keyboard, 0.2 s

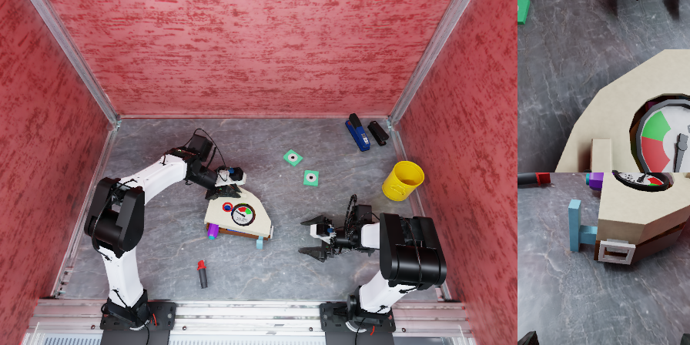R 135 879 301, -93 32 17, 14 -13 98, 80. L -74 827 428, 75 65 -12, -16 1 -99, 12. Camera 924, -1 85 52, 100 1 0

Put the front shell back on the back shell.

R> x1 L> a1 f3 l1 x12
